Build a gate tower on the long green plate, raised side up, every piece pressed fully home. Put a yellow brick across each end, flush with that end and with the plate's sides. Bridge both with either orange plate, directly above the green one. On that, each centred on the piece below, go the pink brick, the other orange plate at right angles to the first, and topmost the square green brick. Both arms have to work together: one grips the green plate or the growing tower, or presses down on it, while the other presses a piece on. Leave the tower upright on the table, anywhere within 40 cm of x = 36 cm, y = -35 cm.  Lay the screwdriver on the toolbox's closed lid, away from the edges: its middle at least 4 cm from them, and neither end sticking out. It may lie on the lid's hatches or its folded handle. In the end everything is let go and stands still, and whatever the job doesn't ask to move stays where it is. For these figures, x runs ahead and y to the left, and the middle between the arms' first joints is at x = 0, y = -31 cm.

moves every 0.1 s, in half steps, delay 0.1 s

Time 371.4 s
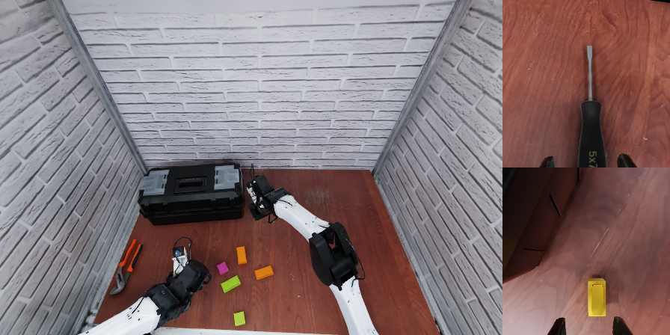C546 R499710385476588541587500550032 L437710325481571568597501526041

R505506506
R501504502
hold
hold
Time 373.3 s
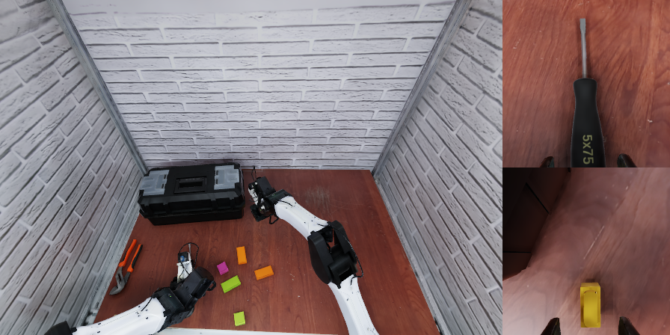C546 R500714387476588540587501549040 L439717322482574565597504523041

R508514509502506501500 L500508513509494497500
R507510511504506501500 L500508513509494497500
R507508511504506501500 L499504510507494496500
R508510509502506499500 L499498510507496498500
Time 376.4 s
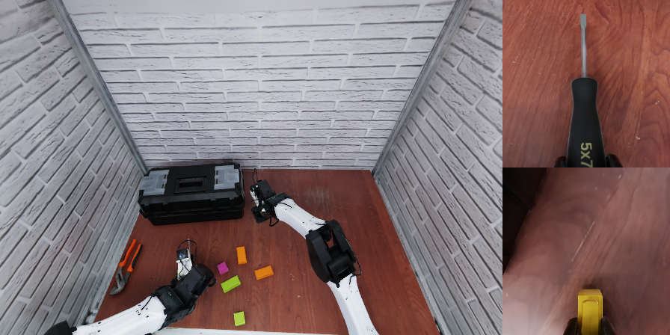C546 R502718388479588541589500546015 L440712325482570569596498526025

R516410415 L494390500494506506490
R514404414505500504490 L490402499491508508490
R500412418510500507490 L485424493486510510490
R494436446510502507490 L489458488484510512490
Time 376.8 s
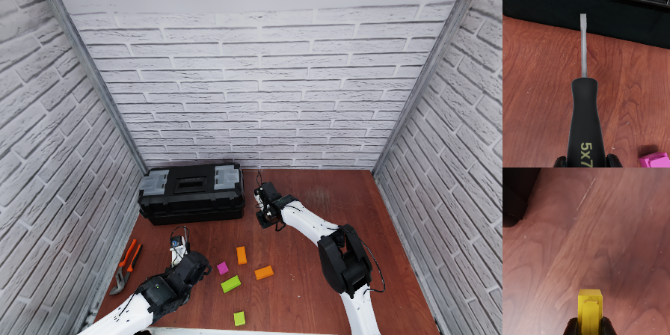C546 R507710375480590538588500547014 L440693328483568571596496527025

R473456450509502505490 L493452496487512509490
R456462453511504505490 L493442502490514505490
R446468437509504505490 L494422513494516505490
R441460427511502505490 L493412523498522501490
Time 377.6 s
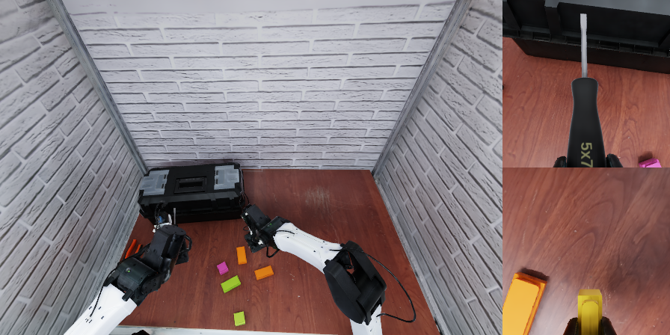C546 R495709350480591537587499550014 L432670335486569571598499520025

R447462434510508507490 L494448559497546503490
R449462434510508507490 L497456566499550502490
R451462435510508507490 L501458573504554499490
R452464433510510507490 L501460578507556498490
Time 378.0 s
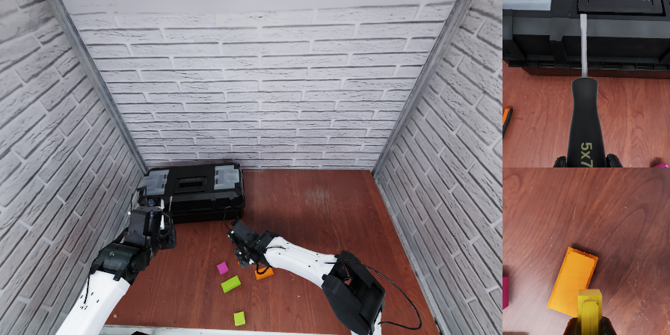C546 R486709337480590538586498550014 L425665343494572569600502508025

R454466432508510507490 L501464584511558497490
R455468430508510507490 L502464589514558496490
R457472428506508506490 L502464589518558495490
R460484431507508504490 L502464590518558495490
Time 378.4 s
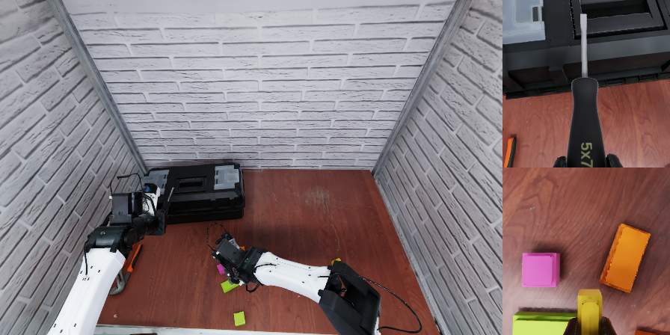C546 R479708327479589539586499550014 L420665353505574567600500493025

R462496434507508504490 L499464592520558496490
R464508439505510504490 L498462589520556496490
R477516459506510502490 L496466589520556496490
R486524477504510501490 L494468588518558495490
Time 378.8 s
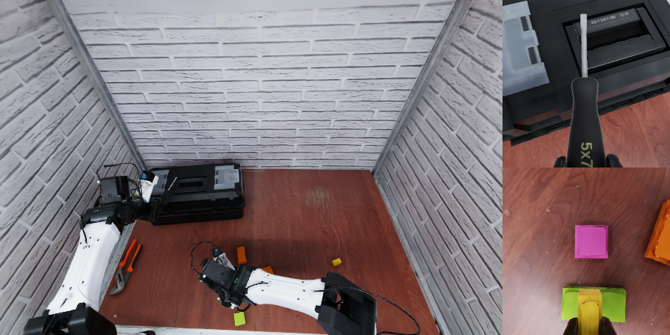C546 R472709315477589540586500550015 L414664366519572567597499474025

R494522492506508500490 L496474576516554495490
R496510501506508502490 L495480572512554493490
R494500500506506502490 L497486564511552493490
R491494501506504502490 L500486561509550490490
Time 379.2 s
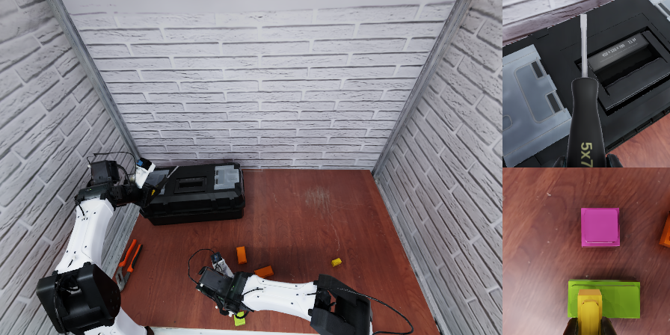C546 R472713313479589540588499548015 L408663380531569565590501456025

R492494500506502502490 L509492538507542490490
R492494500506502502490 L515498526505538489490
R492494500506502502490 L517500520504534489490
R494496500 L512498522505530489490
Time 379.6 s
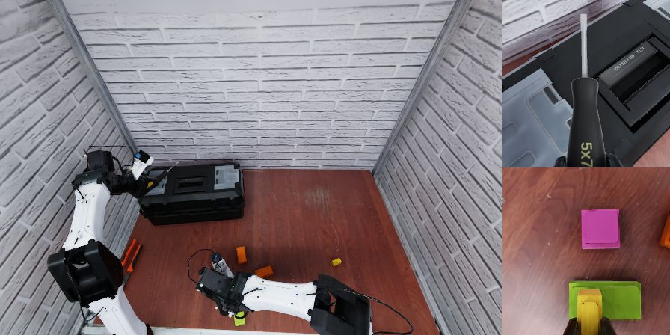C546 R472712313479588541588499548015 L405663388542568560582501442025

R496496501 L511502520505526489490
R497496503 L512504514504524489490
R498496501 L515500513504522489490
R498496501 L514498515504522489490
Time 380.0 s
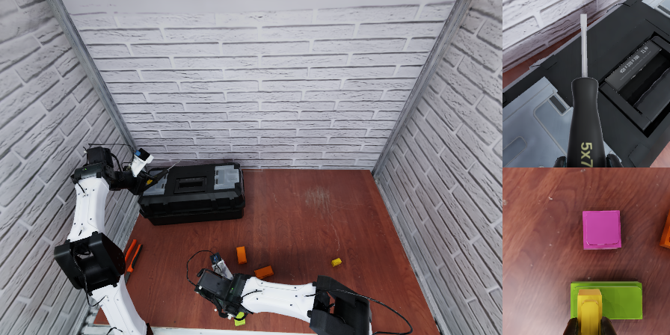C546 R471712313479588543588498547015 L403664392545568558578502437025

R498496501 L513500512504520489490
R498496501 L513502512504520487490
R498498499 L515504507502518486490
R498496501 L518500503502514486490
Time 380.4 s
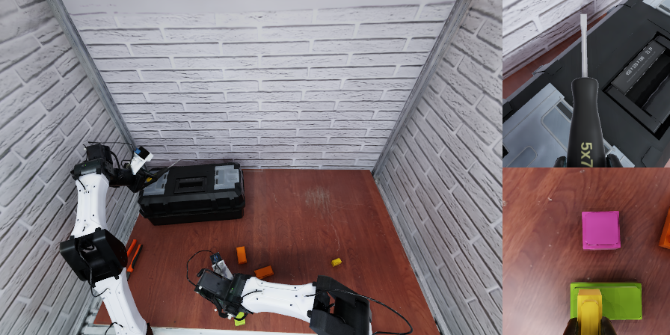C546 R471712313479588543588498547015 L402665394548567556575502433025

R498498499 L521498498502512488490
R498498499 L521494498502512488490
L521494500504512489490
L520494502504510489490
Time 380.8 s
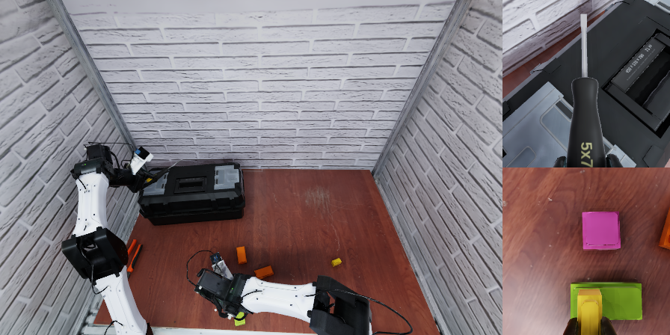C546 R471712313479588543588498547015 L402664394549567555574501432025

L519498500504510489490
L515500500503506490490
L510502501500504492490
L506504500
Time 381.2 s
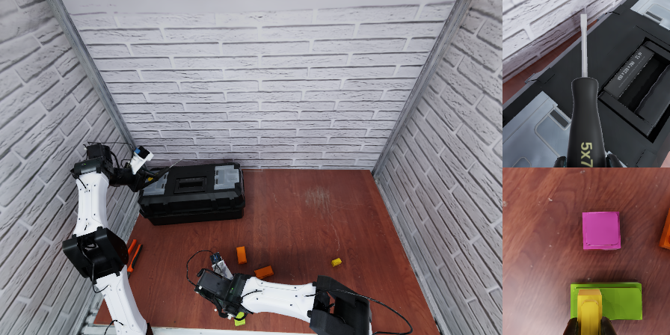C546 R471712313479588543588498547015 L404664394553565554571500430025

L502504501
hold
hold
hold
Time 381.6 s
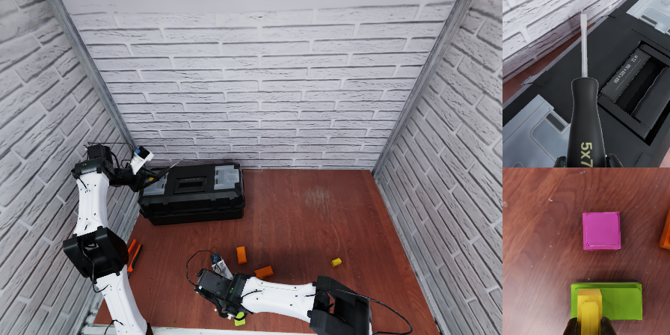C546 R471712313479588543588499547015 L404664394555564554571498429025

hold
hold
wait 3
R494506498 L485520500
R490516497 L473540498499502502490
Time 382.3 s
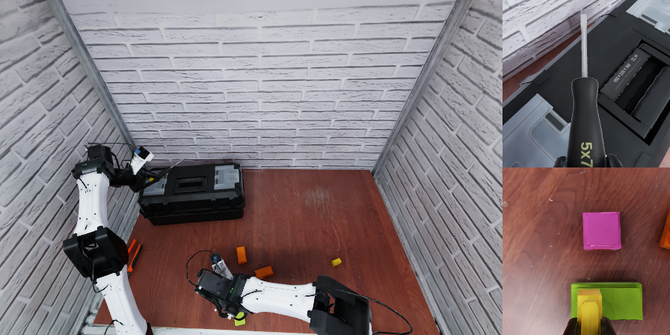C546 R471712313479588543588499547015 L404665394555564553571497429025

R489520496 L475544499
R493524496 L480532502507502504490
R497520497 L492520506510502503490
R498514499 L500504506511504504490
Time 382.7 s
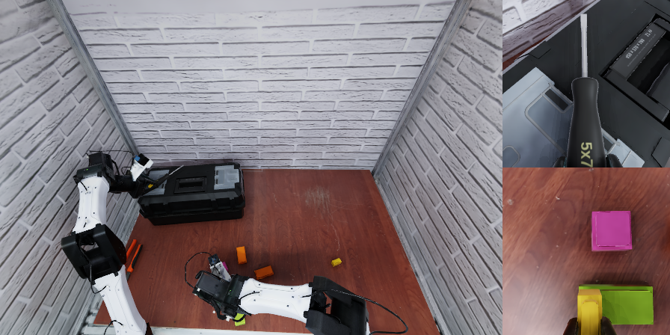C546 R469714312478588543588499548015 L401674393557564552571493430025

R500512500 L498496506508502509490
R502512501 L498496506506502508490
R502510501 L496496505505500510522
R502510499 L496496505505500510522
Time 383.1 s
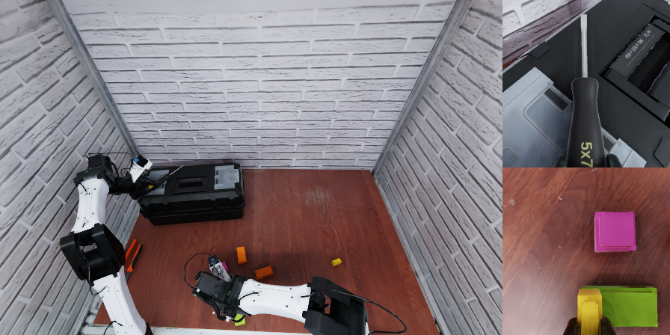C546 R469714312477587543588499548015 L401674393557563552571494430026

R504512499 L496496505505500510520
R504510501 L498494501503500509500
R502506501 L498492499504500507500
R502504501 L501492498
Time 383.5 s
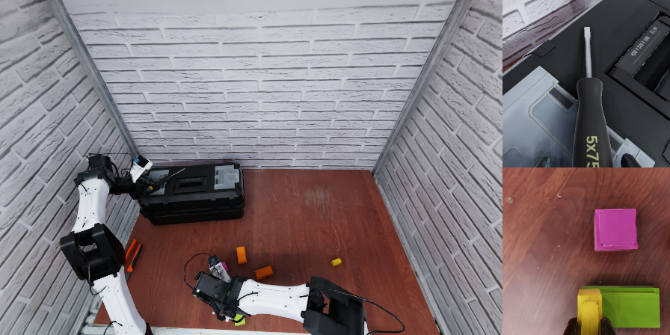C546 R469715312478588543588499547015 L400675394556564553571497430046

L503490497
L503486497
L500468494
L496450493
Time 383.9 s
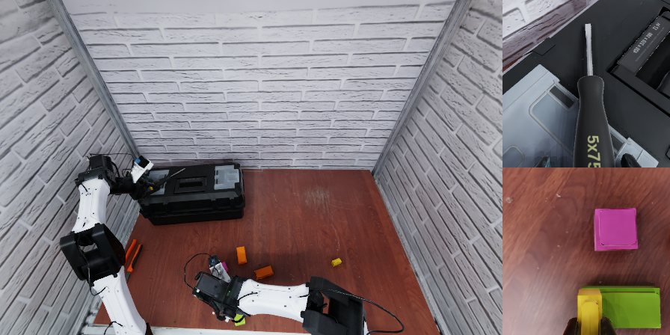C546 R469715312478588543588499547015 L400675394555564553571498430046

L488430484
L483432480
L484462476492500493500
L479494473489500488500
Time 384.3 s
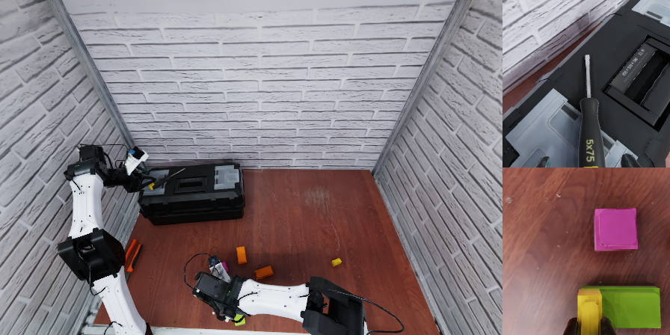C546 R469715312478588543588499547015 L400657393552562559570508429046

L478520475487500481500
L482526476490500478500
L486516483494502479500
L491504487500502481500
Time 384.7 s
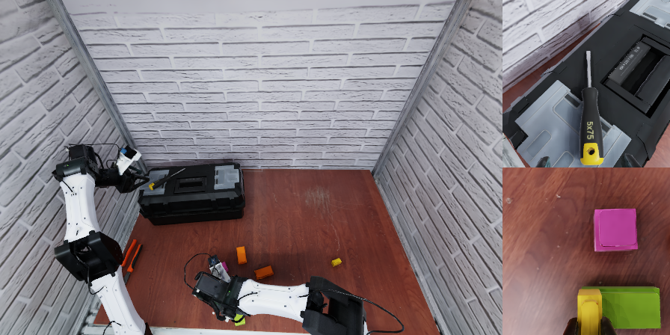C546 R469715312478588543588499547015 L396659390553563557571503430046

L493484489505504485500
L493484489505502485500
L493482488505502485500
L495486490505502485500
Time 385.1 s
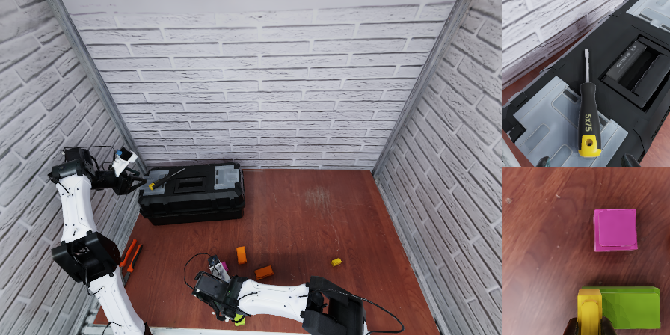C546 R469715312478588543588499547015 L395658388556560557571501430046

L499490491504502487500
L500492492502502488500
L502492494501502490500
L501486496502502492500
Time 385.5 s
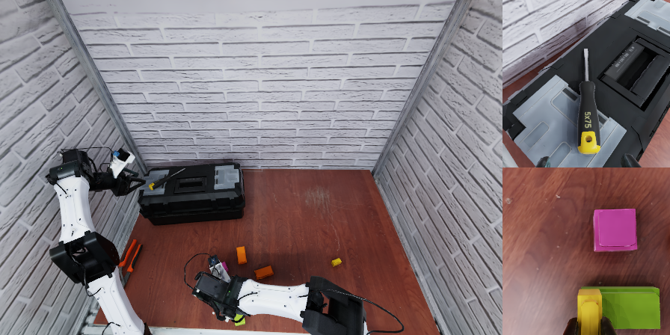C546 R469715312478588543588499547015 L394658388557558557571500429046

L501486496502502492500
L499490498502500492500
L498504499500500494500
L498510499
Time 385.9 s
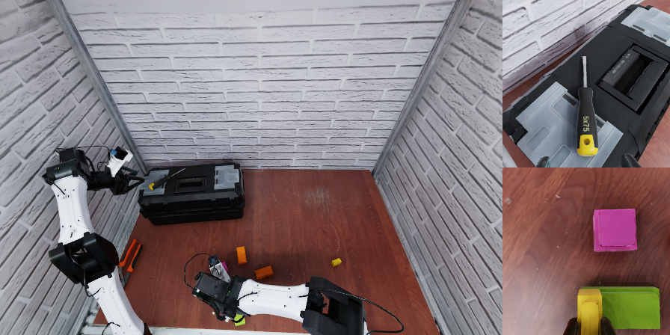C546 R469715312478588543588499547015 L394655387559555559571500429046

L499510502
L499506502
L499506502
L499506502
L499506502
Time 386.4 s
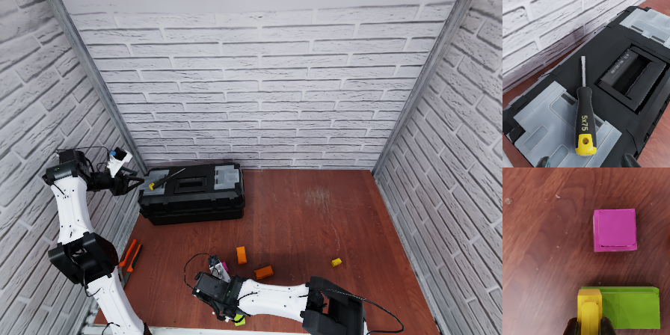C546 R469715312478588543588499547015 L394656387560555558570499429046

hold
hold
hold
hold
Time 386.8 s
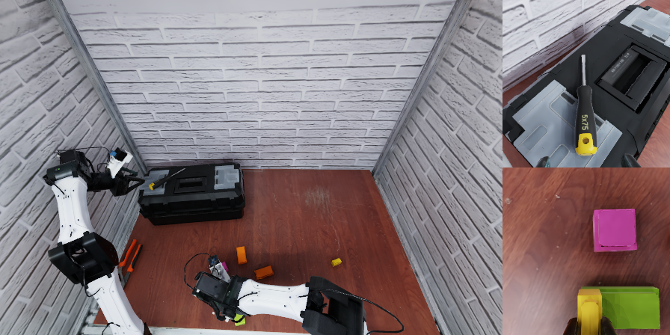C546 R469715312478588543588499547015 L394656387560555558570499429046

hold
hold
R502500501
R504500501
R504500501
R504500501
R504500501
R504500501
hold
hold
hold
hold
hold
R502502499
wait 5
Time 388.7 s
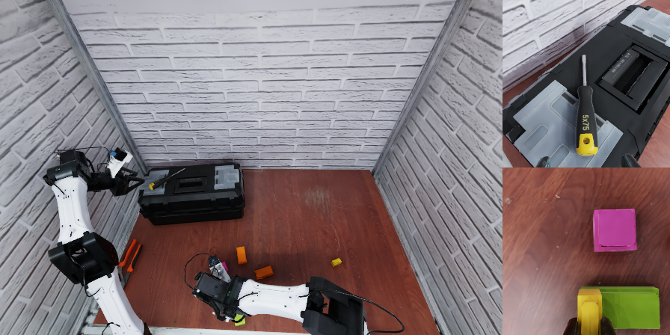C546 R469715312478587543588499547015 L394656387560555558570499429046

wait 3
R504500499
R504500499
R506500500
R504500499
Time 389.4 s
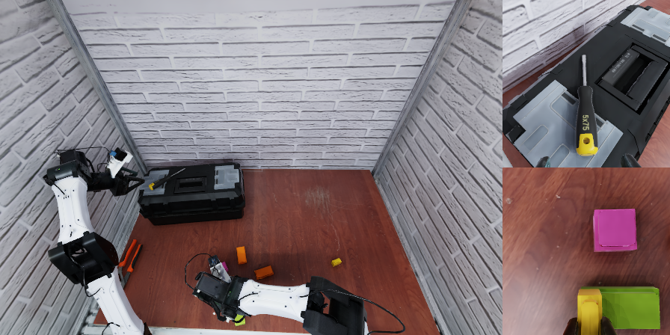C546 R469715312478587543588499547015 L394656387560555558570499429046

R505500497
R504500499
R504500499
R504500499
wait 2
R504498501
R504500501
R504500501
hold
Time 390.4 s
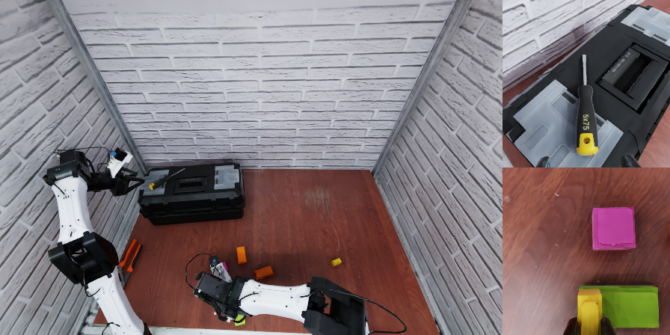C546 R470715312477587543588499547015 L394656387559555558571499429046

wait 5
R500500500
R500502500
hold
hold
hold
hold
R502502501
R502502499
R505506497
R505508497
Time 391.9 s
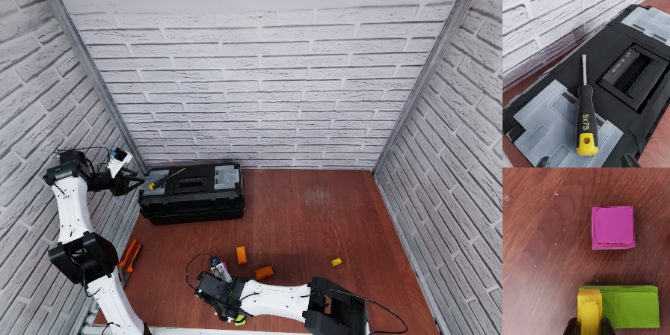C546 R470716312477587543588500548015 L394656387559555558571499429046

R510512495
R512518493
R512522493
R506520495
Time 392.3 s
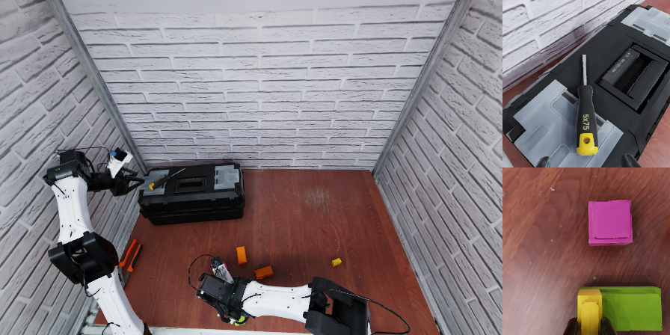C546 R471717312476587543588500547015 L394656387559555558571499429046

R506520495
R505518497
R506518495
R506520495
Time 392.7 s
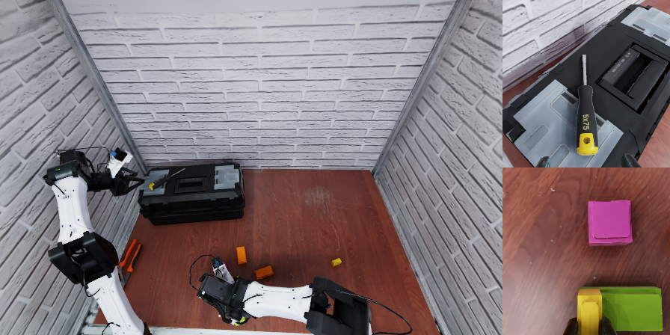C546 R471717312476587544588501547015 L394656387559555558571499429046

R500510500
R493500502
R491498503
R491500503
R488500505
R486500504
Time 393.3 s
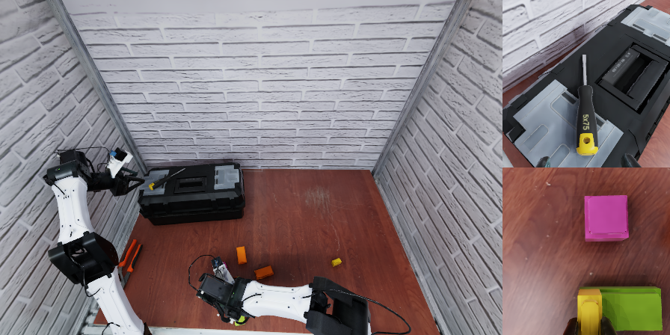C546 R472717312478588543588499548015 L394656387559555558571499429047

R486500504
R486500506
R488500505
R488500505
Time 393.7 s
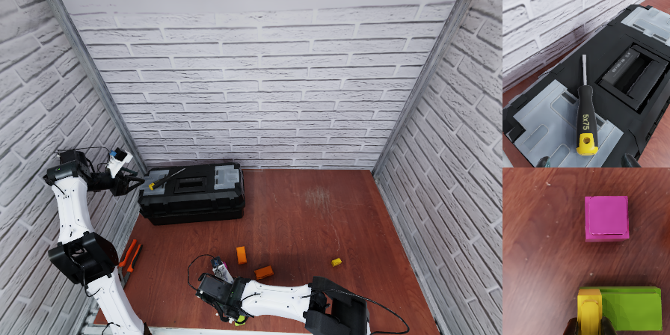C546 R471716312479588542588498547015 L394656387559555558571499429047

R491500503
R493500502
R494500500
R496502501
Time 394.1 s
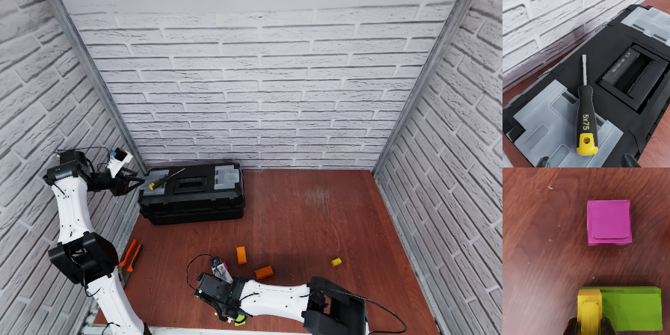C546 R471717312479588543588498547015 L394656387559555558571499429047

R496500501
hold
hold
hold
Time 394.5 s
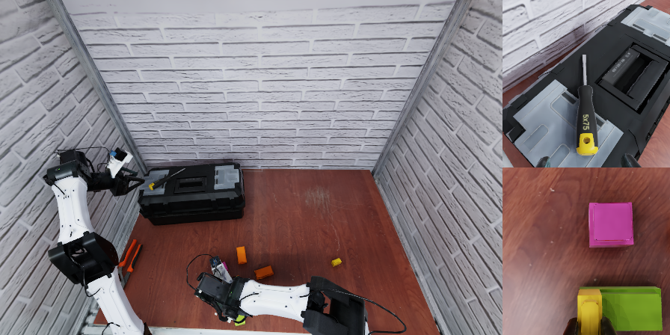C546 R470717312478588543588499547015 L394656387559555558571499429047

R500492500
R500482500
R495458503
R488436507
R514424509502494501490
R546426508502488501490
R570438503502484499490
